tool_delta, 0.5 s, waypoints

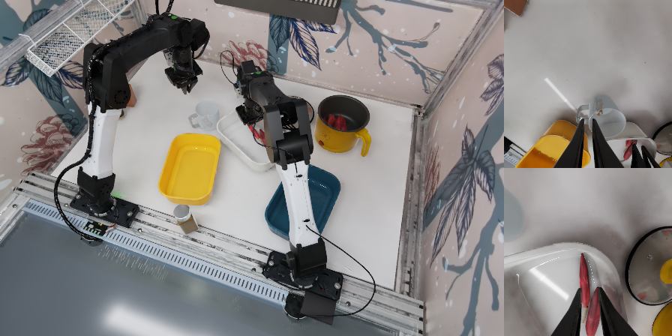R 5 788 733, -1 95 31, 88 -14 46, 24. L -220 702 792, -10 99 12, 83 2 56, 12. Camera 842, 0 83 56, 100 0 0

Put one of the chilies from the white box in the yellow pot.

R490493528500500500499 L500500500500500500501
